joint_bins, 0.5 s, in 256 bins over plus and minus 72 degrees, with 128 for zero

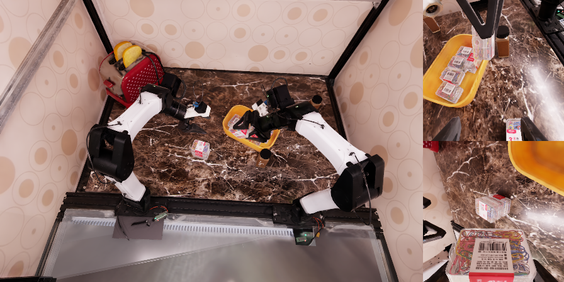R joints 31 82 69 -49 -36 44, 256 -66 191, 7 70 -71, -13 -70 -70, 68. L joints -18 93 74 -55 55 80, 277 75 198, -8 -84 -54, -97 19 -15, 56. Camera -185 45 917, 48 0 -88, 5 -100 2

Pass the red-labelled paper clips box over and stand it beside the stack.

130 128 116 151 122 130 156 128 127 123 141 137 120 160
